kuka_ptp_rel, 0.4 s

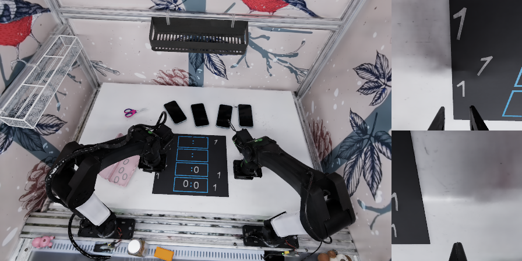R joints 25 83 52 -58 1 24, 207 -208 66, -1 0 -100, 1 -100 0, 0. L joints -33 94 59 -57 0 -35, 220 154 51, -4 3 -100, 2 -100 -3, 27. Camera -113 -13 872, 55 1 -83, 5 -100 2

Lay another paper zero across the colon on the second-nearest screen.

L: PTP_REL {A1 17.88, A2 -9.59, A3 -9.38, A4 -0.22, A5 -0.10, A6 18.88}
L: GRIP(27.2)
